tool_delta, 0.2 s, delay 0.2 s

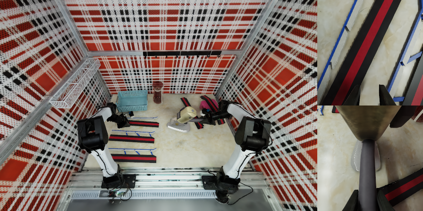R 317 683 414, -74 67 9, 9 -4 100, 24. L -252 750 422, 47 87 13, 36 -5 -93, 27. Camera 798, 0 77 64, 100 0 0

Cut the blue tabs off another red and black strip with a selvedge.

R500453505508502507476 L515520502497506506501
